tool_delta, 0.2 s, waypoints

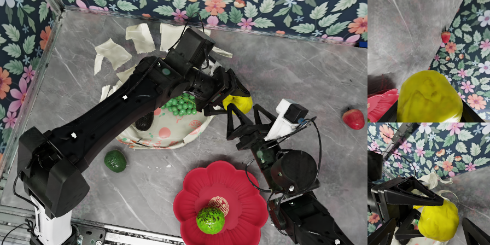R 140 525 189, -32 14 94, 80 57 19, 92. L 123 549 219, 83 54 -15, 56 -77 31, 65. Camera 732, -1 96 29, 100 1 0

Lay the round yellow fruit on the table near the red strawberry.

R504499527502503500501 L489522488494500505459
